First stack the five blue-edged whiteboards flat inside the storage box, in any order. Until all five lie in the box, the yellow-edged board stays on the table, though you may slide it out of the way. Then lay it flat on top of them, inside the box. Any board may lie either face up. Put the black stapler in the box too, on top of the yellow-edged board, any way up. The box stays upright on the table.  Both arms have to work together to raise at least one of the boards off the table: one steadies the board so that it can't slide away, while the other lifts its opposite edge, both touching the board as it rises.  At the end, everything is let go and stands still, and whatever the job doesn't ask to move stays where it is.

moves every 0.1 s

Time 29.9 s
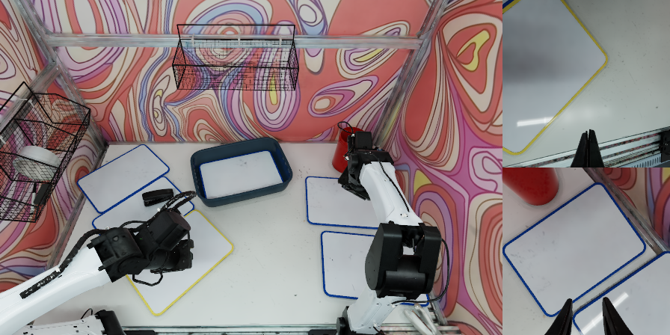C550 R583684382528590534573503432030 L460686328530588536595467502000

R528506485494492493500
R527506487494491493495
R528509488494490493495
R533514485492490493500
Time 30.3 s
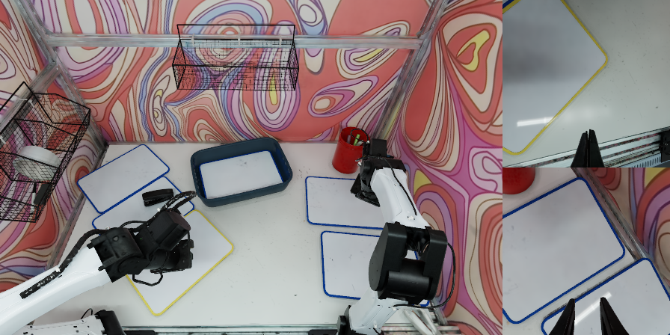C550 R593688377532590529578493437025 L460686328530588536595467502000

R527510488494492494500
R526510488494491494495
R526512487493490495495
R530517483492490495500
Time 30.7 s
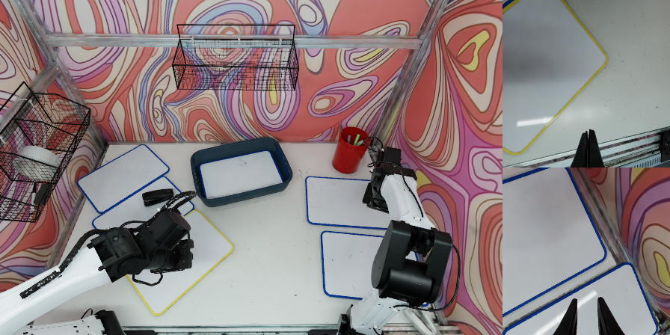C550 R601692372534591524581485443020 L460686328530588536595467502000

R525512486494492496500
R523513485493491496494
R524514484492490496494
R527518479491489496500
